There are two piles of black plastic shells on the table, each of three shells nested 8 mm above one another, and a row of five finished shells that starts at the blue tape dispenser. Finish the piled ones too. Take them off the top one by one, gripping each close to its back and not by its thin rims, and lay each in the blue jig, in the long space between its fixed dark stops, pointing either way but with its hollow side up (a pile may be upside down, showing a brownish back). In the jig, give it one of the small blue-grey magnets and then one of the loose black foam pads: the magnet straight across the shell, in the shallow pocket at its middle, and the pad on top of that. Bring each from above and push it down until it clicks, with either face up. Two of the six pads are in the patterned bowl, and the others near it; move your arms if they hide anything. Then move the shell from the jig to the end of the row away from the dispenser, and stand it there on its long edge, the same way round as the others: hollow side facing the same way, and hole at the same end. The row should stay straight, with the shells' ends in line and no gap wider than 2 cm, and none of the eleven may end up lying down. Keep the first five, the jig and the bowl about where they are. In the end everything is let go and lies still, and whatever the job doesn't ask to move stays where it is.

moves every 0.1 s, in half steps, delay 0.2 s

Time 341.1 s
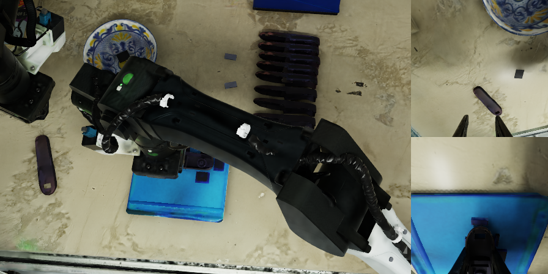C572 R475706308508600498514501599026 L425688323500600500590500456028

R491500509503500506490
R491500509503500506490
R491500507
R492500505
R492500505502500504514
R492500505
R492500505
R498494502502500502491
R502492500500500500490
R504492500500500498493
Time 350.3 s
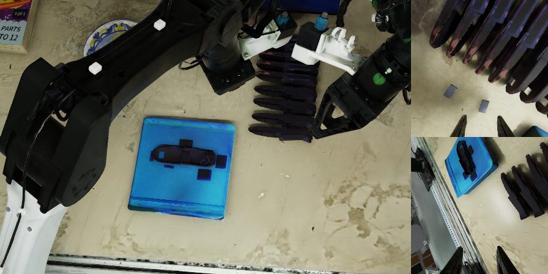C572 R529680311444576467552563558039 L498705342512599507542501409033

hold
hold
hold
hold
L498510502
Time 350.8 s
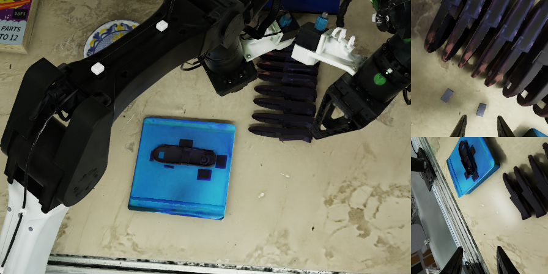C572 R528679311443576467551563558039 L499706342513599506541500409033

L498518502
L498524502
L498522500
L498518502
L498516502
L498514502
L498516502
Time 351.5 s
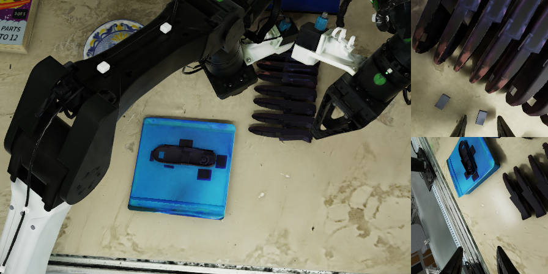C572 R528679311443576467551563558039 L499709342513599506541500409033

L498516502
L498512500
L496508500
L496506500
L496506500
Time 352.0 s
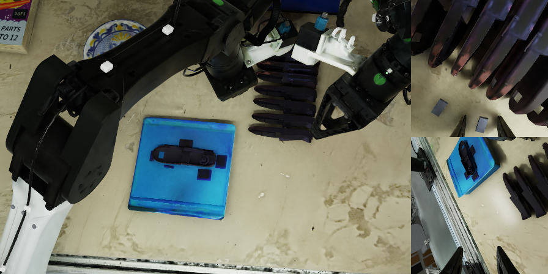C572 R528679311443576467551563558039 L500711342513599506541500409033

L496506500
L496506500
L496506500
L496506500
L496506500498500502467
L496506500498500500467
L496506498498500500487
L496506498498500502492
L494506497498500502492
